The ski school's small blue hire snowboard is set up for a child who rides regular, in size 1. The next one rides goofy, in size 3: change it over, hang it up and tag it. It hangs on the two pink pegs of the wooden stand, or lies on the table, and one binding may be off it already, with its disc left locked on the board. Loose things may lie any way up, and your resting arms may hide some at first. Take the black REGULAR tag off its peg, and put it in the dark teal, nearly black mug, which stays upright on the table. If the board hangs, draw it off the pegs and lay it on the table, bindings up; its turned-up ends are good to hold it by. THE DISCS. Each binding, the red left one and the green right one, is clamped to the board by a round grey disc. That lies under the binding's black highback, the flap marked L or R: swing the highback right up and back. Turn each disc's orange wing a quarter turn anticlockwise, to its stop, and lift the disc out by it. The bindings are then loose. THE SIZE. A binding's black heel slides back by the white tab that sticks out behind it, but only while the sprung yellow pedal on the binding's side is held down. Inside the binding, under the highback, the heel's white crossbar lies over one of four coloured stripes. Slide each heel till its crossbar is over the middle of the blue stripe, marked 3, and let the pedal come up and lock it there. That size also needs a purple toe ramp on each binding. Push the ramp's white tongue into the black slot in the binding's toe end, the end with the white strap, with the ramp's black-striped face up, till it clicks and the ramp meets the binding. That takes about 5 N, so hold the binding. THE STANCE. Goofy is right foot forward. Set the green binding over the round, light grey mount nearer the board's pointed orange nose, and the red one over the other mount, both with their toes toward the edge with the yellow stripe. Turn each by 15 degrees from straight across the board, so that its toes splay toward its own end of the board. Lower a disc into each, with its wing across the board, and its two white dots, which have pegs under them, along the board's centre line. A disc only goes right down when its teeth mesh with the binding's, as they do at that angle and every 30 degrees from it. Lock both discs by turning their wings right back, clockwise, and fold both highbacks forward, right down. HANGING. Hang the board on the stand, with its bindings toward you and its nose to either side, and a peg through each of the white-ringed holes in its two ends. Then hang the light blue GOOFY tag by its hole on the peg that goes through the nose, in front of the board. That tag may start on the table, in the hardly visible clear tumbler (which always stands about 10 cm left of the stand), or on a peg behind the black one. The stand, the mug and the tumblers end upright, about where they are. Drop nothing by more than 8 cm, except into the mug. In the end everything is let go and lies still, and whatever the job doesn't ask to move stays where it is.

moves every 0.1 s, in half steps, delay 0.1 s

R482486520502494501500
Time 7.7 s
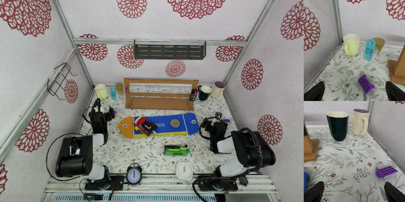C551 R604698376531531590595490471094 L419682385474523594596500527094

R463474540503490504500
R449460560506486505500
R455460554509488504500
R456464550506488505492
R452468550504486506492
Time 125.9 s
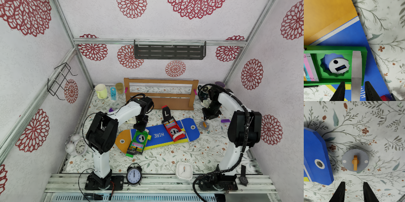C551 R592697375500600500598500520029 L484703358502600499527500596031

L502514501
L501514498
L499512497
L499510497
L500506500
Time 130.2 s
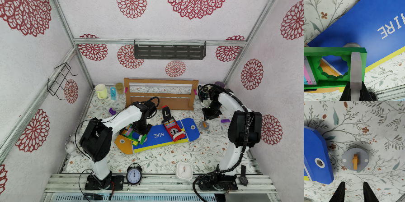C551 R592697375500600500598500520029 L486697345500600497589499455013

L495472487508560497490
L496470489509560495490
L496470489509562495490
L496472489509562495490
L498472490509562495490
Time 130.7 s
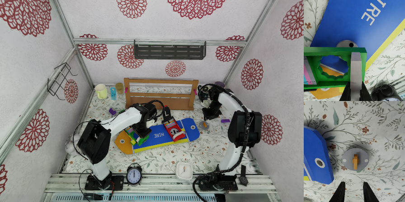C551 R592697375500600500598500520029 L485697342499600496568498426013

L498472490509560495490
L499472493509560495490
L499472493509560495490
L499474493511560496490
L498476490509562495490
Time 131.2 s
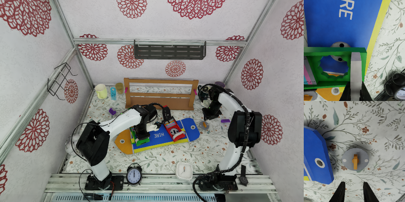C551 R592697375500600500598500520029 L485697339499600496537497407013

L498478490509562495490
L502486496510550494490
L502490501510536494490
L506494505511524492490
L508492511513518491490
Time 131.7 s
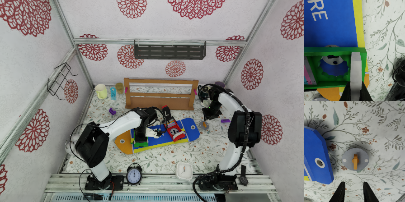C551 R592697375500600500598500520029 L484699336496600495507495400013

L512492512513516491490
L512492512511514490490
L514490513511512490490
L511486514511508490490
L511482514511504490490
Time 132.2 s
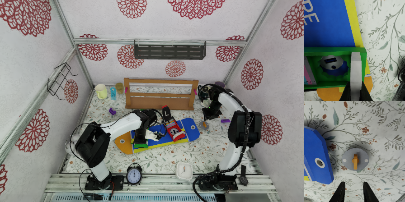C551 R592697375500600500598500520029 L483702335496600495498495400013

L511478514511502492490
L511478514511502492490
L510478511511500492490
L512478512511500492490
L510478511509500491490
L507482508508500493490
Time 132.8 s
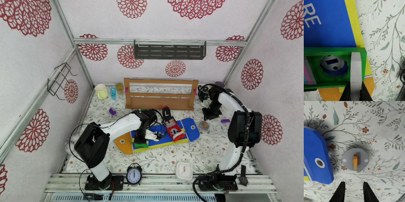C551 R592697375500600500598500520029 L484702336498600498497498400013

L506488507504500495490
L505496504
L503500504
L503500504
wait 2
R500530500 L501506503
R499560502 L498514504
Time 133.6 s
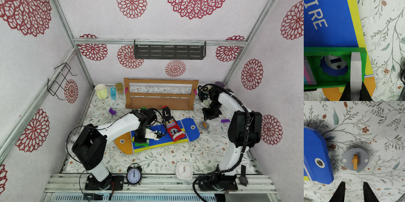C551 R592697374500600499598500520029 L485700337500600501496501400013

R501574503 L496518505
R500552513 L496524500
R500532518 L493528497
R499520517 L490526493494500504490
R498518508 L490522493494500504490
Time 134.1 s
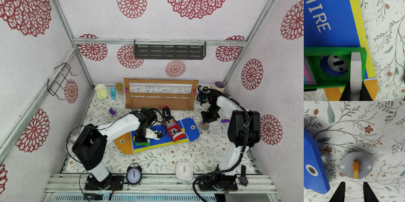C551 R592705374500600500598500520029 L486701338502600503495503400013

R498518504 L490520493494500504490
R499516502 L490520493494500504490
R500516500 L488522492494498504490
R498510499 L488522492493498506490
R500504500 L490522493496498505490
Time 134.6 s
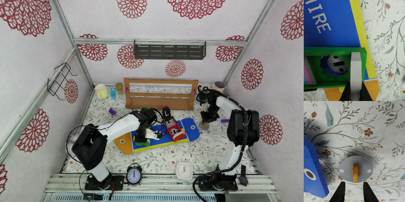C551 R592707374500600500598500520029 L485702338502600503495503400013

L493518497
L496512498
L500510500
L500510500
L500512500
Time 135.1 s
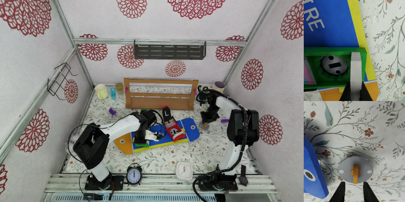C551 R592707374500600499598500520029 L485704337501600501495501400013

L498510499
L500506500
L498504499
L498504499
L498504499497500501521
